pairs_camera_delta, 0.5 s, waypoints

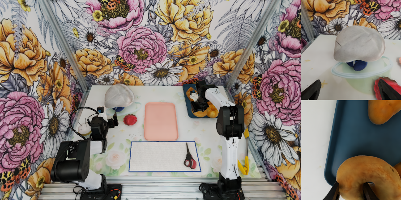R 313 74 1031, -4 54 84, 96 -21 18, 34. L -263 91 927, -1 -56 83, 100 -7 -3, 93. Camera 886, -1 -65 -76

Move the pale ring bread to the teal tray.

R: position x=+0 y=-11 z=+14 rotation rx=+5.5 ry=-0.8 rz=+0.6 grip=-4 | L: position x=+0 y=+0 z=+0 grip=+1
